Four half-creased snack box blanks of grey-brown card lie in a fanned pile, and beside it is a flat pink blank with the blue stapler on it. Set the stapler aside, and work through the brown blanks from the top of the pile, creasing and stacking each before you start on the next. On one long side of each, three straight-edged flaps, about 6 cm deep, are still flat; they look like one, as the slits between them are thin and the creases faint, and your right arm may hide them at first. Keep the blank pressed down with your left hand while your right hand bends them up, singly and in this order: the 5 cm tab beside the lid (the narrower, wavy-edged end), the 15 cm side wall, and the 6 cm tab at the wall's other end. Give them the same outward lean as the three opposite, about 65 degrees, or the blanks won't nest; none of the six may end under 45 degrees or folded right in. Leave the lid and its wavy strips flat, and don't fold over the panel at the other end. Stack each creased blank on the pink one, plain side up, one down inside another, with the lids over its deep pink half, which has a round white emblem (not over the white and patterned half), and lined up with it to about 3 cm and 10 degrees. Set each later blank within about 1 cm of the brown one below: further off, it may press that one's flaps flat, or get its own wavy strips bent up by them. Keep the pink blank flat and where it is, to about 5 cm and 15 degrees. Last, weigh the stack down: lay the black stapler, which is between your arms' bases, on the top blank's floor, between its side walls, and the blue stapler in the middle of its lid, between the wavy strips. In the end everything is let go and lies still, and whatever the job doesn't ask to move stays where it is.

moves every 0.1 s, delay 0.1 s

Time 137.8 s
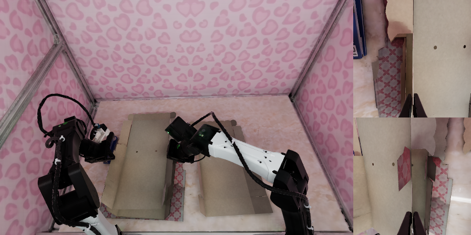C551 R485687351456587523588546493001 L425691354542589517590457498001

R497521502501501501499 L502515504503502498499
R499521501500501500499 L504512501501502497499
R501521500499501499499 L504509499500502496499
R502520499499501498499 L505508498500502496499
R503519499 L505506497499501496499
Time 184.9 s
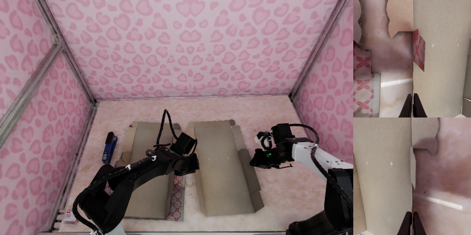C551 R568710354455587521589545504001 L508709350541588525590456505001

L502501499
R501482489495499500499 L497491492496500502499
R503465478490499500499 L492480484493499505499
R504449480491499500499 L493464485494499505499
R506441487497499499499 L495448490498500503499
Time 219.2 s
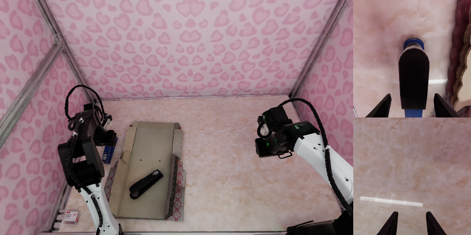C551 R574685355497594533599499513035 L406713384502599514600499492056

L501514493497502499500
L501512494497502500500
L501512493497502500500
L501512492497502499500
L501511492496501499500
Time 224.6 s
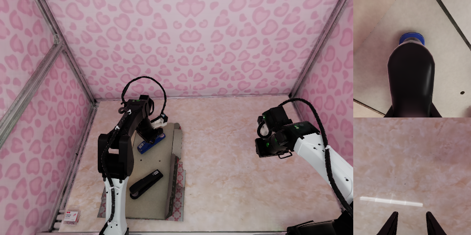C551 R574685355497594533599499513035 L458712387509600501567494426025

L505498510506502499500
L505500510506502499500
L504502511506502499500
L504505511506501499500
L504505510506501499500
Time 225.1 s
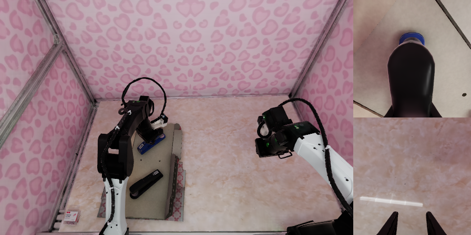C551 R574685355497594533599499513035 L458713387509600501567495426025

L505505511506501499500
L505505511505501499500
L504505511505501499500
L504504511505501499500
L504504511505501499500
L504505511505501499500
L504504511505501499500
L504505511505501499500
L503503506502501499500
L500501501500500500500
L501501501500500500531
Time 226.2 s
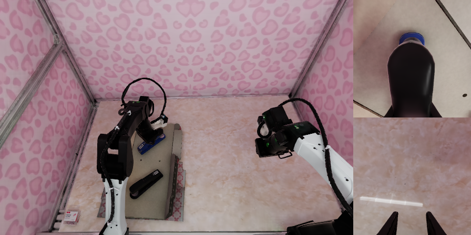C551 R574685355497594533599499513035 L458713387509600502567495426025

L501501501500500500531
L501501501500500500518
L501501501
L501501501
L501501501
L501489501500500500514
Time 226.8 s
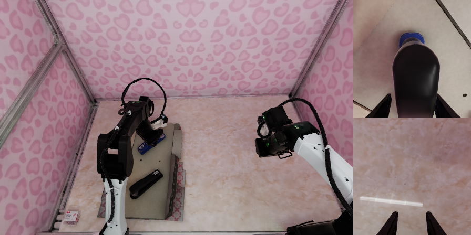C551 R574685355497594533599499513035 L458713387509600502567495426055

L501476501500500500514
L501453503503500499512
L501437502505500499506
L483439493506493498500
L465446484507486497500
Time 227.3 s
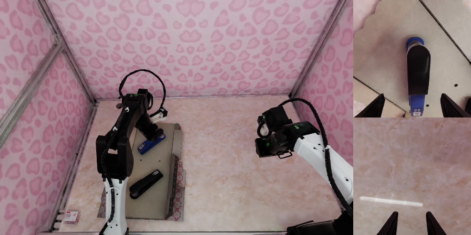C551 R574685355497594533599499513035 L458702389510599506567498426074

L452459478506482497500
L450466481507480497500
L458474488508482498500
L464482492508482497500
L465484494508483497500
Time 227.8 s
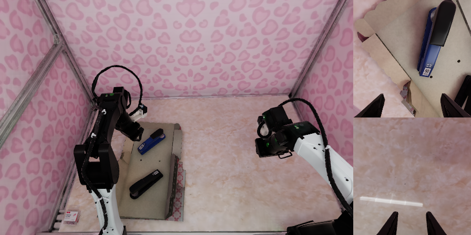C551 R574685355497594533599499513035 L441691382510599509580498440074

L465483495508483497500
L475481498509487498500
L480481499508489499500
L484482499508491499500
L484483499507492499500
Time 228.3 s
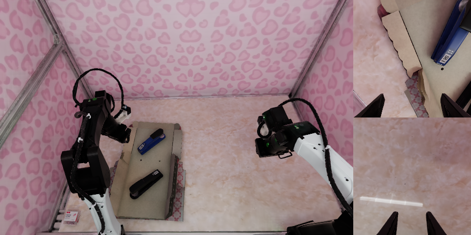C551 R574685355497594533599499513035 L428690378510599514590497457074

L484484498507492499500
L486484499507493500500
L489485499507494500500
L491484500507495500500
L491485500507494500500
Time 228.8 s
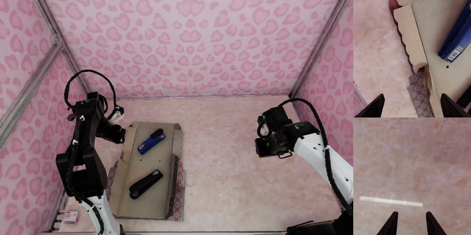C551 R574685355497594533599499513035 L422690376510598515593496464074

L491485500507494500500
L492485500506495500500
L494484502506496500500
L496485502506497500500
L498485503506498500500
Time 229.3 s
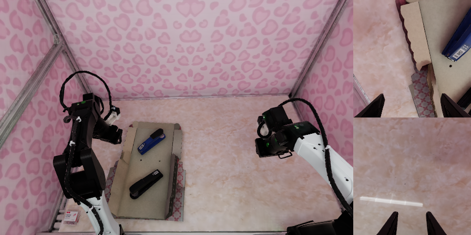C551 R574685355497594533599499513035 L420690375510598516595496468074

L499485503506498501500
L499485503506498501500
L499485503506498501500
L499486503506499501500
L499491502504499500500
L499497501
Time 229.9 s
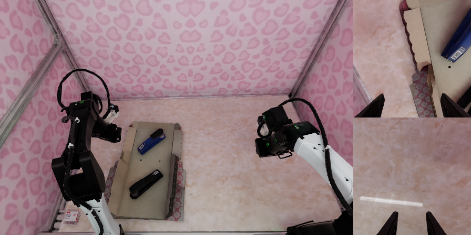C551 R574685355497594533599499513035 L419686376509597521595498469074

L499502501
L500503500
L501503500
L500503500
L500503500
L500503500
L500503500
L500503500
L500503500
L500503500
L500503500
L500503500
L500503500
L500503500
L500502500
hold
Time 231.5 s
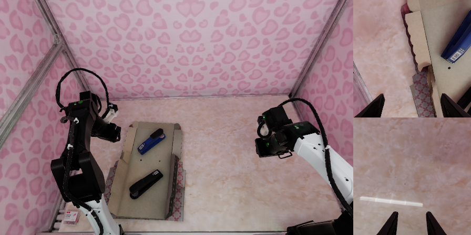C551 R574685355497594533599499513035 L419686376509597522595498469074

hold
hold
hold
hold
hold
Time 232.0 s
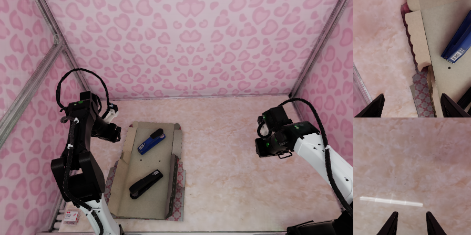C551 R574685355497594533599499513035 L419686376509597522595498469074

hold
hold
hold
hold
hold
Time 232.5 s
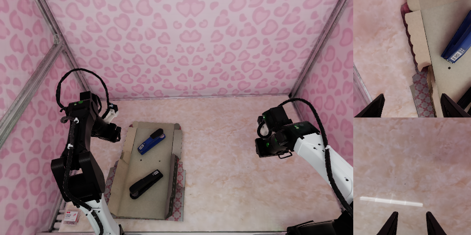C551 R574685355497594533599499513035 L419686376509597522595498469074

hold
hold
hold
hold
hold
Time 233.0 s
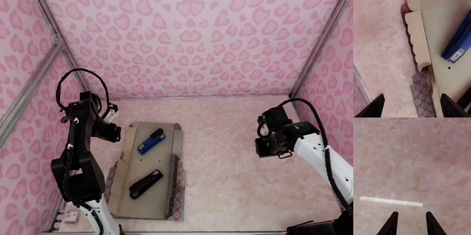C551 R574685355497594533599499513035 L419686376509597522595498469074

done
